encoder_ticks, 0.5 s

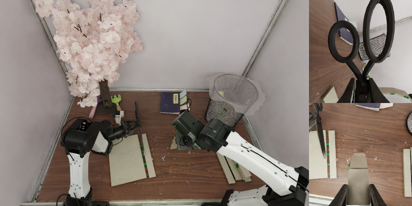R joints 51 77 81 -71 19 37, 221 -110 242, 48 10 -87, 18 -98 -1, 32. L joints -11 120 38 78 47 -70, 401 102 92, 53 -85 -6, -20 -19 96, 22. Camera -148 24 888, 66 -1 -75, 0 -100 2
2628,2920,2974,1239,2262,2474,32,1918,3416,2477,2934,2586,1250,22

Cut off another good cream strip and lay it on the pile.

2392,2837,2988,1197,2158,2236,0,1937,3392,2502,2862,2547,1261,0
